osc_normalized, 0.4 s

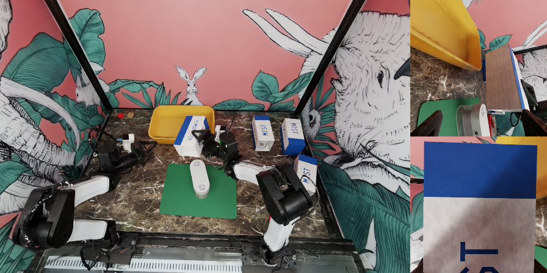R 404 5 185, 58 78 -21, -4 -23 -97, 79. L 346 195 163, 71 -66 -24, -3 -38 93, 95. Camera -106 -73 878, 60 5 -80, 8 -100 0

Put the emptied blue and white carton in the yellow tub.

[-0.002, -0.001, -0.006, 0.019, 0.008, -0.009, -0.58, -0.054, -0.160, 0.051, -0.383, 0.072, -0.106, -1.00]
